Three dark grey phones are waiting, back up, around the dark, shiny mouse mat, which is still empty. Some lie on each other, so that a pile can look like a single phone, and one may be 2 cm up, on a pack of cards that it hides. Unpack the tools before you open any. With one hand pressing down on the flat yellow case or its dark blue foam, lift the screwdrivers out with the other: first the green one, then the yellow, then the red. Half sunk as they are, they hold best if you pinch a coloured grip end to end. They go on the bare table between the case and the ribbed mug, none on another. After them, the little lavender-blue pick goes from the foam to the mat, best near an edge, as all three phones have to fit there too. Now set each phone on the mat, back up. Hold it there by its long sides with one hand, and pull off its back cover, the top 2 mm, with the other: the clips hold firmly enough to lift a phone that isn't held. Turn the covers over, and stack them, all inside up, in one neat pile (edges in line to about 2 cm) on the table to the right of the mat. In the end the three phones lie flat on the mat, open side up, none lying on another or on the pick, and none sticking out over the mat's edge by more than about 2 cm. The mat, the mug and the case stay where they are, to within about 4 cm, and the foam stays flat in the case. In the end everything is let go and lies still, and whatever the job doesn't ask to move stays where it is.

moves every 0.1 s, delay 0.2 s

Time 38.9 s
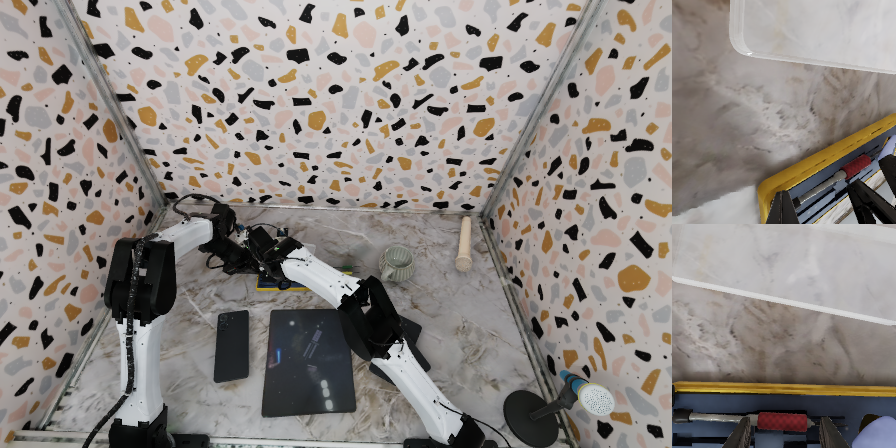C547 R470698383496587548600503504041 L451702387555583504583445503000

R500495499503502499500 L497508496498500503500
R499495499 L497507497498500503500
R499496499 L497508497499500503500
R500495500 L497508497499500503500
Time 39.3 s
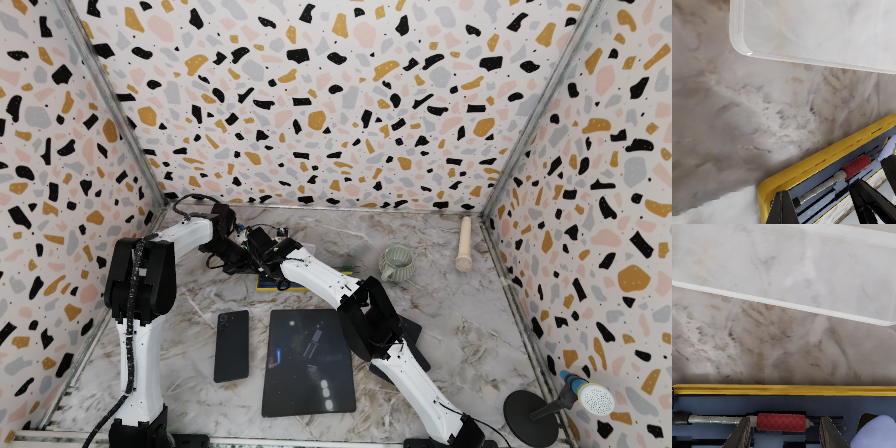C547 R470698383497587550600502502041 L451702387555583504583445503000

R501496501 L497508497499500503500
R501496501 L497508496498500503500
R500496501 L497508496498500503500
R500496501 L497508496498500503500
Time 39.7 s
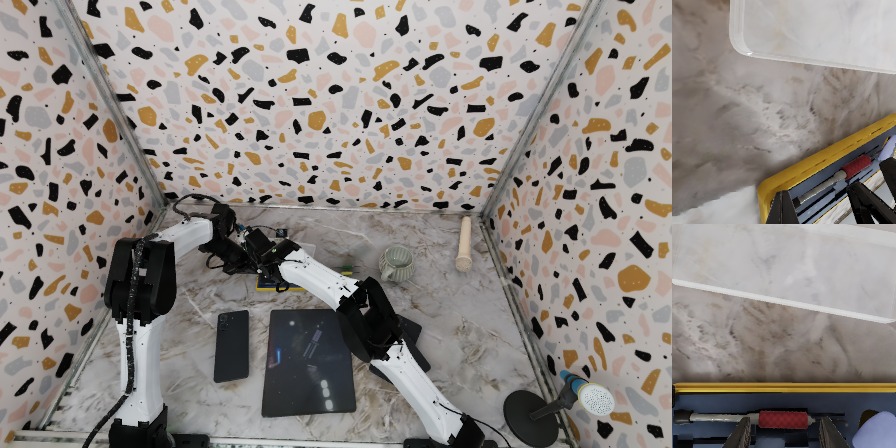C547 R469698383498586551600501502041 L451702387555583504583445503000

R500496501 L497508497498500503500
R500496501 L497508497499500503500
R500496501 L497508497499500503500
R500496501 L497508497499500503500
R500496501 L497508496498500503500
R500496500 L497508496498500503500
R500498500 L497508496498500503500
R500499500 L497508497498500503500
R500502500 L497508497499500503500
R500505500 L497508497499500503500
R500506500 L497508497499500503500
R499505500 L497508496498500503500
R498504500 L497508496498500503500
R499505500500500501500 L497508496498500503500
R500505499 L497508497498500503500
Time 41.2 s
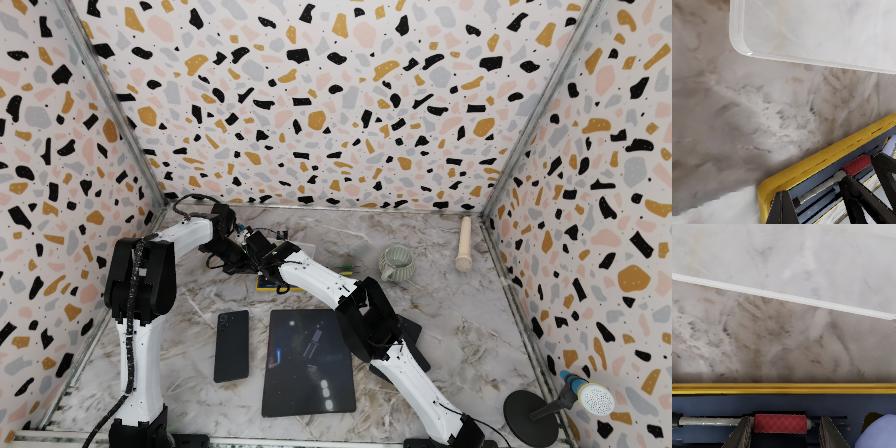C547 R470700383498586550600501502041 L451702387555583504583445503000

R500506498499500500500 L497508497499500503500
R500506498 L497507497499500503500
R501506498 L497508497499500503500
R501506498 L497508496498500503500
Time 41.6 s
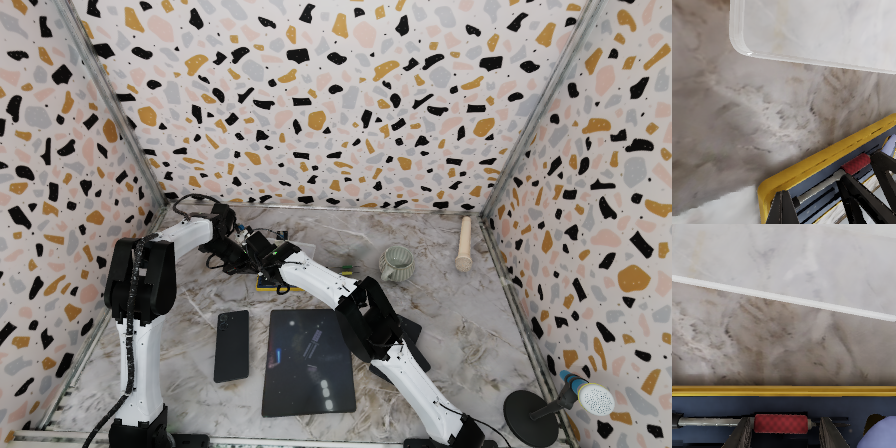C547 R469700383498586551600501502041 L451702387555583504583445503000

R501506498 L497508496498500503500
R501506498 L497508496498500503500
R501506498 L497508497498500503500
R501506498 L497508497499500503500
R501506498 L497507497499500503500
R501505498 L497508497499500503500
R501505498 L497508496498500503500
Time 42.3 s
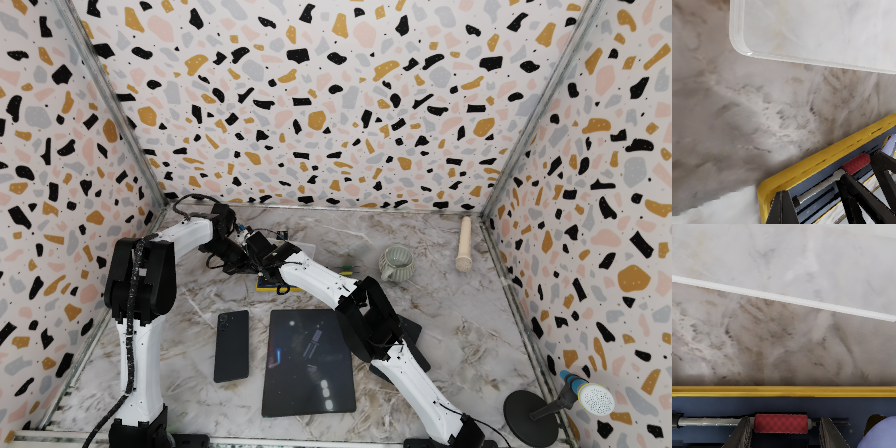C547 R469700383498586551600502502041 L451702387555583504583445503000

R501505498 L497508496498500503500
R501505498 L497508496498500503500
R501505498 L497508497498500503500
R501505498 L497508497499500503500
R501505498 L497508497499500503500
R501505498 L497508497499500503500
R501505498 L497508496498500503500
R501505498 L497508496498500503500
R501504498 L496508496498500503500
R501504498498499499482 L497508497498500503500
R501504498498499499482 L497508497499500503500
R501503499499500498491 L497507497499500503500
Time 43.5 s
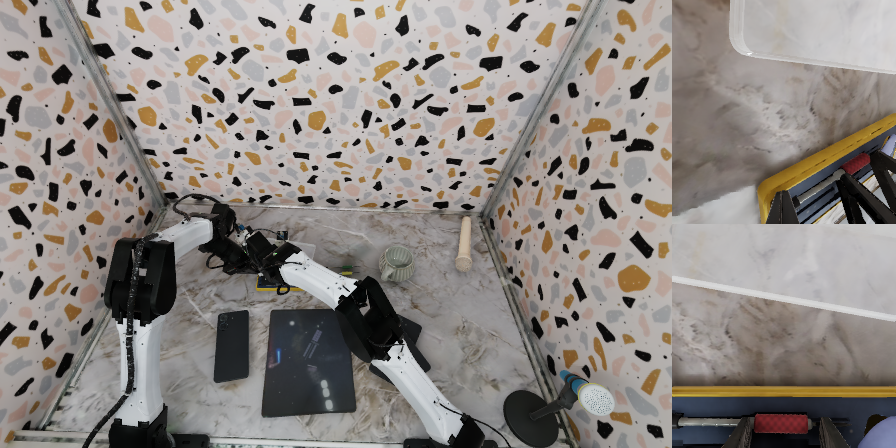C547 R469700383497586551600502502037 L451702387555583504583445503000

R501503499499500498494 L497508497499500503500
R501503499499500498494 L497508496498500503500
R502503500500500499494 L497508496498500503500
R501494501500500499504 L497508496498500503500
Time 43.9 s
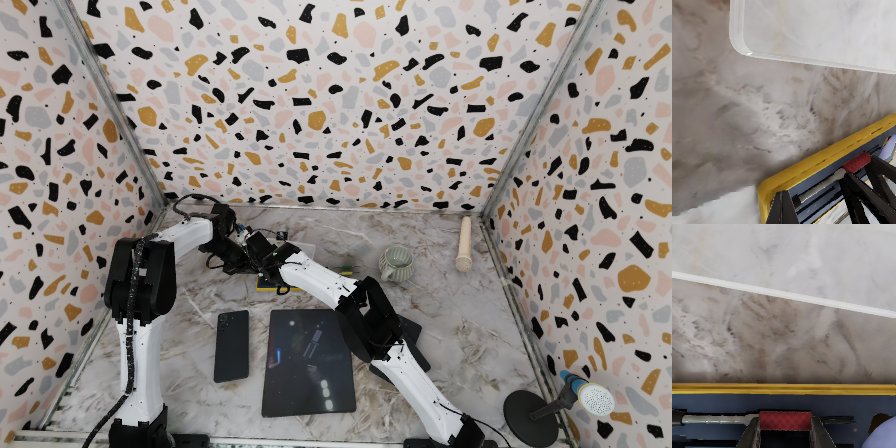C547 R469700383497586550600502502029 L451702387555583504583445503000

R501486501 L497508497498500503500
R500477501 L497508497499500503500
R498470502502500501500 L497508497499500503500
R497472502503500502500 L497508497499500503500
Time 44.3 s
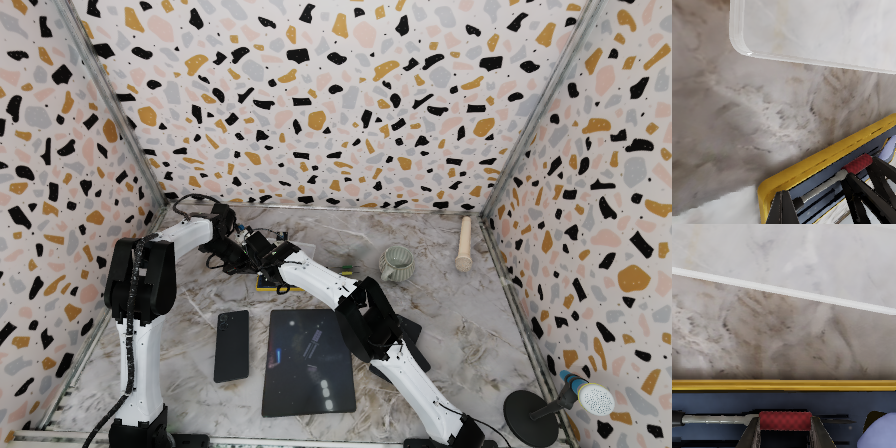C547 R470700382499587549600500502029 L451702387555583504583445503000

R497478504504500503500 L497508496498500503500
R496481505504500503500 L497508496498500503500
R494480507505500504500 L497508496498500503500
R494480507505500505500 L497508497498500503500
